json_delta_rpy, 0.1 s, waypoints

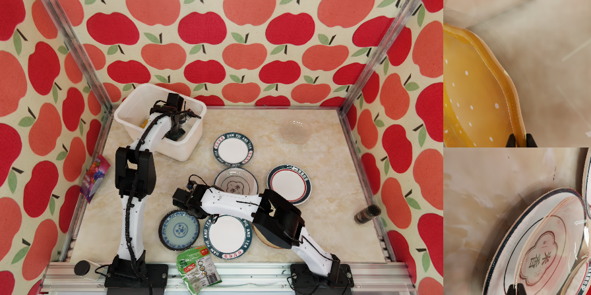R 270 28 41, 54 -35 -76, 62 -46 64, 3. L 534 241 74, 33 16 -93, -61 -71 -34, 10. Camera -86 37 946, 54 -1 -84, 0 -100 1

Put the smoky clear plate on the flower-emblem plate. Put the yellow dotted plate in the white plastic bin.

{"right": {"position": {"x": -6.0, "y": -9.0, "z": -6.8}, "rotation": {"roll": -1.4, "pitch": 1.1, "yaw": -0.7}, "grip": 0.00}, "left": {"position": {"x": 0.1, "y": -0.7, "z": 0.3}, "rotation": {"roll": 0.3, "pitch": -0.3, "yaw": -0.6}, "grip": 0.00}}
